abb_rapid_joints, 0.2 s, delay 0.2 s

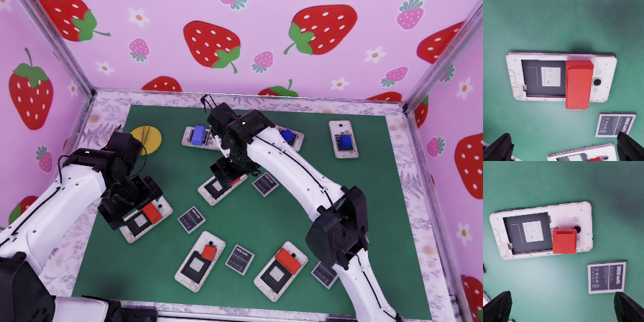R joints 42 137 134 -79 1 3, 374 24 106, 12 9 -99, 61 -79 0, 92. L joints -6 88 65 -66 0 -51, 260 273 101, -1 0 -100, 70 -72 0, 92. Camera 26 -3 805, 48 2 -88, 4 -100 0
T_ROB_R: MoveAbsJ [42.5,137.2,134.0,-78.9,0.8,2.8], vmax, fine, tool0;
T_ROB_R: g_MoveTo 91.7;
T_ROB_L: MoveAbsJ [-6.3,88.4,64.9,-66.4,0.3,-50.8], vmax, fine, tool0;
T_ROB_L: g_MoveTo 91.8;

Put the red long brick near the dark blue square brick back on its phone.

T_ROB_R: g_MoveTo 92.3;
T_ROB_L: MoveAbsJ [-6.5,87.6,65.9,-68.2,0.3,-50.2], vmax, fine, tool0;
T_ROB_L: g_MoveTo 92.1;
